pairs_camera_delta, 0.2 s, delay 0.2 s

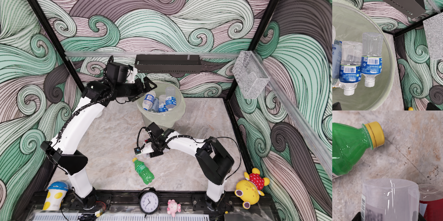R -95 235 855, -45 50 74, -32 -86 39, 50. L -83 -96 695, 63 -11 77, 71 -33 -62, 90. Camera 879, 0 -64 -76

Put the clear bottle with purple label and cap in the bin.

R: position x=-7 y=-60 z=-55 rotation rx=+3.5 ry=-0.7 rz=+8.5 grip=-7 | L: position x=-65 y=+49 z=+2 rotation rx=-8.7 ry=-11.0 rz=-7.8 grip=+1
